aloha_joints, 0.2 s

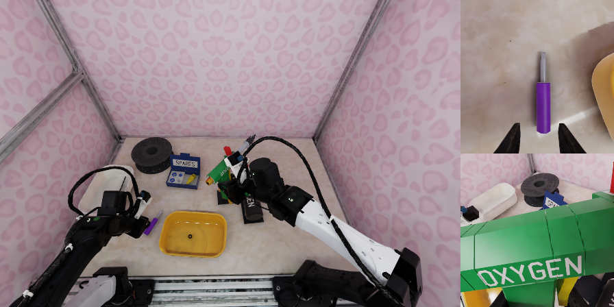R joints 40 67 57 -19 -10 6, 270 -39 261, 54 68 -49, 71 -68 -17, 45. L joints 0 53 29 -41 10 22, 213 274 74, 42 -17 -89, -41 -91 -1, 38. Camera -105 -28 828, 66 -4 -75, -2 -100 3
[0.005, 0.918, 0.514, -0.715, 0.176, 0.380, 0.41, 0.705, 1.164, 0.990, -0.340, -0.172, 0.100, 0.48]

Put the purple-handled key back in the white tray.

[-0.018, 0.991, 0.413, -0.511, 0.173, 0.356, 0.41, 0.705, 1.164, 0.990, -0.340, -0.172, 0.100, 0.00]
